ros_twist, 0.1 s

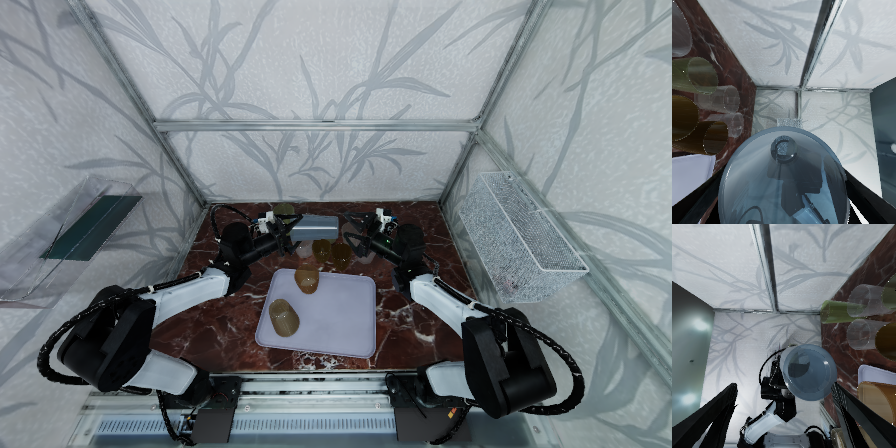R 371 -95 282, 58 81 1, 2 0 -100, 94. L 390 48 254, 60 -80 -5, 6 -2 100, 81. Camera -48 -59 799, 64 0 -77, 0 -100 0

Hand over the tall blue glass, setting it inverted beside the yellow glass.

right_twist: {linear: {x: 0.002, y: -0.001, z: -0.008}, angular: {x: 0.00, y: 0.00, z: 0.00}}
right_gripper: {position: 0.095}
left_twist: {linear: {x: 0.003, y: 0.002, z: 0.001}, angular: {x: 0.00, y: 0.00, z: 0.00}}
left_gripper: {position: 0.069}
